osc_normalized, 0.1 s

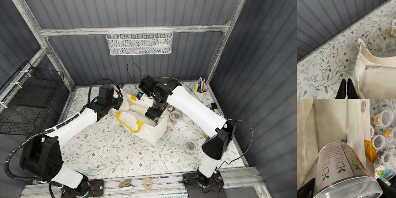R 284 -90 250, 30 0 -95, 78 -58 24, 86. L 438 133 203, 81 -18 -56, -43 -83 -36, 5. Camera -115 -22 825, 64 -4 -76, -7 -100 -1

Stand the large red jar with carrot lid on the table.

[-0.018, -0.014, 0.104, 0.057, -0.061, 0.000, -0.73, 0.000, 0.000, 0.000, 0.000, 0.000, 0.000, 1.00]
